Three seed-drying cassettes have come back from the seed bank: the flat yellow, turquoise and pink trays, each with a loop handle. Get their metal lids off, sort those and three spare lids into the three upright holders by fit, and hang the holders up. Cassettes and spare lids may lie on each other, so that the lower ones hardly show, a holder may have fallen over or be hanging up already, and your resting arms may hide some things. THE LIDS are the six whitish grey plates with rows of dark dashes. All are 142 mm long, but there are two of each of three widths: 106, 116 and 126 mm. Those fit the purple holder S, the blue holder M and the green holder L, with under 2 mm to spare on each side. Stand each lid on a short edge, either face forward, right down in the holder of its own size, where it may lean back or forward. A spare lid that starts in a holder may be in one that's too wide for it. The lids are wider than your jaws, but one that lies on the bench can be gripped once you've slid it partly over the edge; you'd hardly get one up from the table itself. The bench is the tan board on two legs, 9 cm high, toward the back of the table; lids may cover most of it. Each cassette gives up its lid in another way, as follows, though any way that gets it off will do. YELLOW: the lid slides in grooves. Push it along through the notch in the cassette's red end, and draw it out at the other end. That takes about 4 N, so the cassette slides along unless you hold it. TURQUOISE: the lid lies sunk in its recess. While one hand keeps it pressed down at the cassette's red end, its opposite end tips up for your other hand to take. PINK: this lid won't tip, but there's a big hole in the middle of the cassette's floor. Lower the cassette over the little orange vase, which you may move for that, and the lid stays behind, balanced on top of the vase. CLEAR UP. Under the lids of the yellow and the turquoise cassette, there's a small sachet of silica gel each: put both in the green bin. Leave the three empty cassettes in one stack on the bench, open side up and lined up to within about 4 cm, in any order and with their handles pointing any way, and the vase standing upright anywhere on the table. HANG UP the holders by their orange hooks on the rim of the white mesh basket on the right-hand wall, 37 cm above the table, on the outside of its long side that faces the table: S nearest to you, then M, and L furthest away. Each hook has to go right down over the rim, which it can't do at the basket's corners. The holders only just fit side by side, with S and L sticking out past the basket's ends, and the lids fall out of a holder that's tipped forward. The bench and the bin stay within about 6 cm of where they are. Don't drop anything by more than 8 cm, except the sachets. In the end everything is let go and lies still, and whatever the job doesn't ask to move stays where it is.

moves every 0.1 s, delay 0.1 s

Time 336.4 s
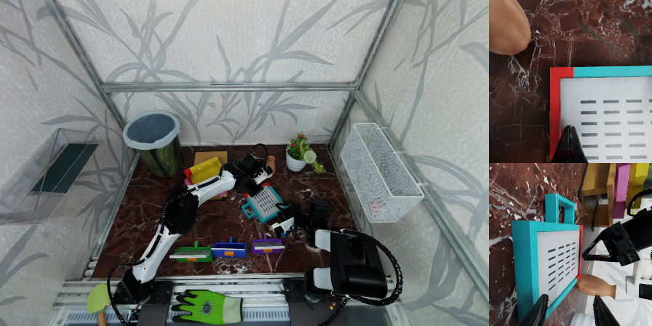C550 R537704354433542561478410538043 L518713384544586528552501415000

L498522495
L497524494498501503500
L497525494498501503500
L496524494498501503500
L496522493498501503500
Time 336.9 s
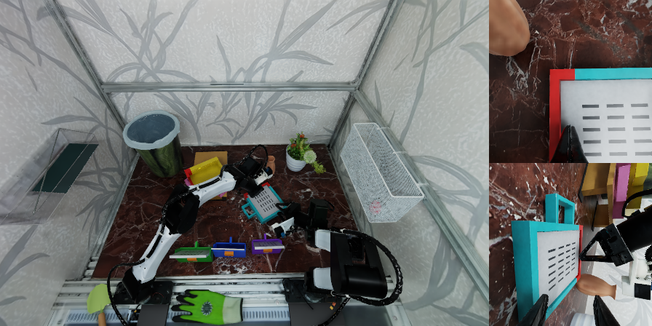C550 R537704354433542561478410538043 L518715384544585528552501415000

L496520493498501503500
L497518494498501503500
L496517493497501503500
L496517493497501503500
L496517493497501503500
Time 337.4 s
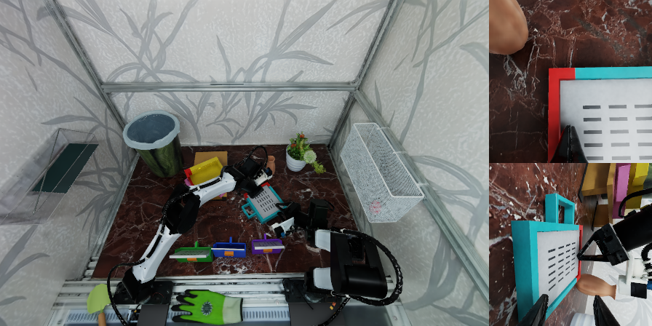C550 R537704354433542561478410537043 L518716385545585529552501415000

L496517493497501504500
L496517493497501504500
L496515493497501503500
L496512493497500503500
L496508494498500503500
L495508494498500503500
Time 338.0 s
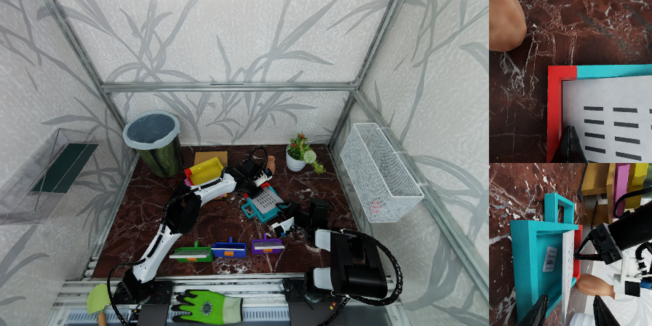C550 R537704354433542561478410537043 L518718385544585529553501415000

L495508495497500503500
L495508494497500503500
L495507494497500503500
L495507494497500503500
L495507494497500502500
L496506495497500502500
L496506495497500502500
L495506495498500502500
L495506495498500502500
L495506495498500502500
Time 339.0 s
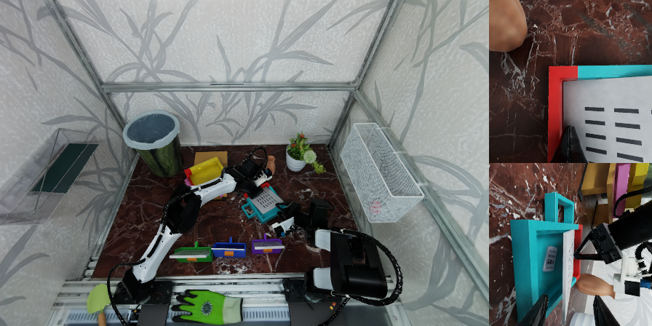C550 R537704354433542561478410537043 L518718385544585529553502415000

L495506495497500503500
L495506495497500503500
L495506495497500503500
L495506495497500503500
R499501500501500502500 L495506495497500503500
R499502500502500504500 L495506495497500503500
R499506503504501504500 L495506495497500503500
R499510503506502504500 L495506495497500503500
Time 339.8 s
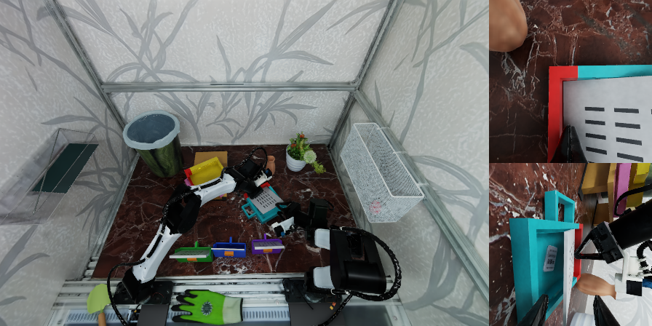C550 R537705355433542561478410537043 L518718385544585529553502415000

R494510506506502504500 L495506495497500503500
R490506511506502503500 L496506495497500503500
R485498517507501502500 L495506495497500503500
R483498518506501501500 L495506495497500503500
R486499515504501501500 L496506495497500503500
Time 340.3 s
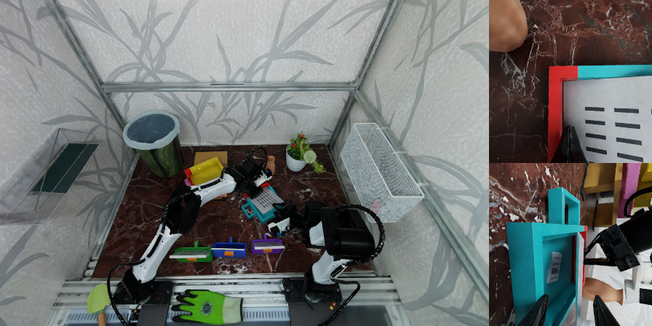C550 R533711358432538563481408534042 L518718385544585529553502415000

R489499510504500501500 L496506495497500502500
R495499505 L496506495497500502500
R498499502 L496506495497500503500
R499499500500501501460 L495506496497500503500
R499499500500501501460 L495506496498500503500
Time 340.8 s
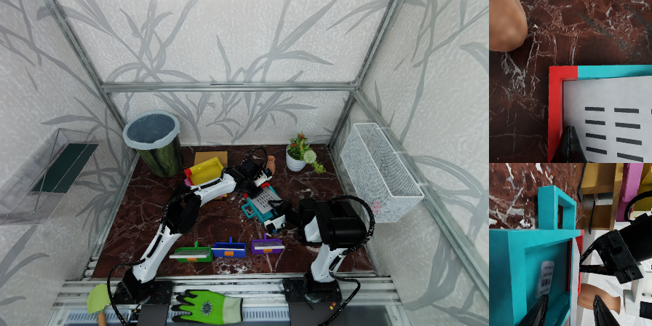C550 R530711361431535563480407531031 L518718385544585529553502415000

R499499500500501501481 L496506495497500502500
L496506496498500502500
L497505496498500502500
L497505496
L497500495498501502500
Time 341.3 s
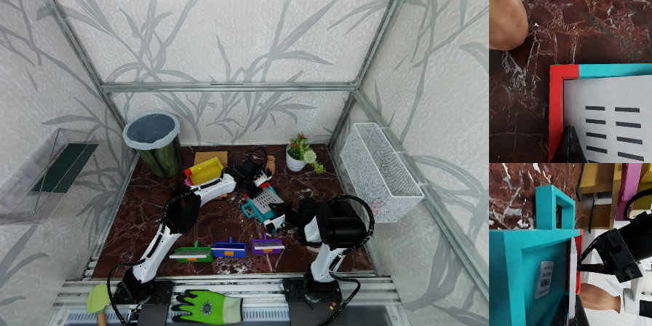C550 R530711362431535564481407531004 L518719385544585529553502415000

L497495494497501502500
L496487495497502502500
L497479496498503502500
L497478504
L499478514502503497500
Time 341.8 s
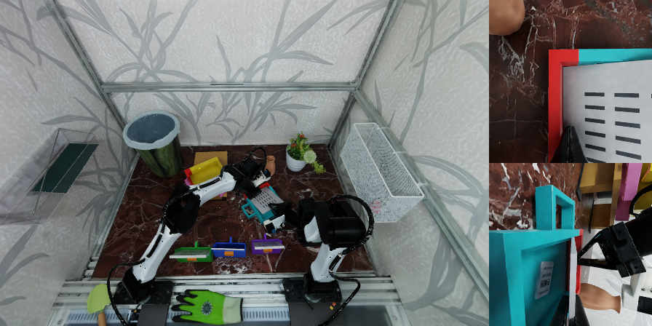C550 R529711362432535564481407531004 L515718383539588526553501415000

L504483520504501494500
L508486523506500492500
L510491522508500491500
L511496521508500492500
L511497521508500492500
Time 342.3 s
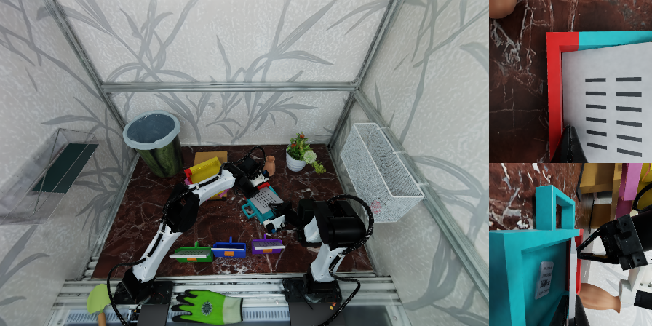C550 R529711362432535564481407531004 L512719382536591519551498414000

L510499521509500493500
R501497498 L510499521509500493500
R501495496 L510498520509500493500
R502489494 L511498520509500493500
R503483492 L510498520509500494500
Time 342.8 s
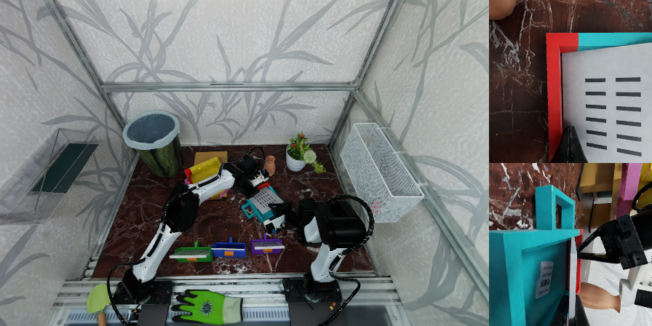C550 R530711361432535565482407532004 L512719382538590519551496414000

R502478490500497500497 L508499520509499495500
R502474491502496501497 L507498520509499496500
R502471490503495501497 L506498519508499496500
R502473489503496501497 L508491517508499495500
R502479489502496501497 L508492514506499495500
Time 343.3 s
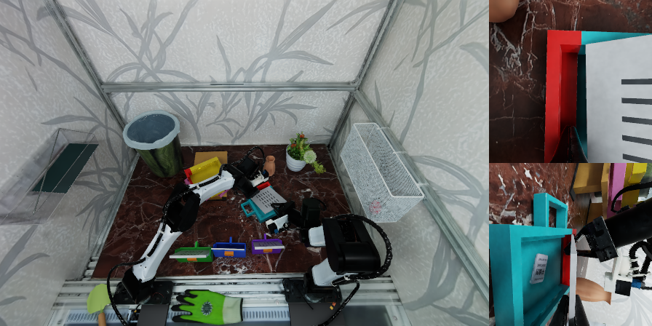C550 R532704358433536565481407532004 L513720384539590521551498414000

R501485489500496501497 L508492512505499496500
R501491490498497500497 L507492509504500496500
R501493490498497500497 L506493507503500497500
R502492491 L505493505502500497500
R502492493498498501497 L504493503
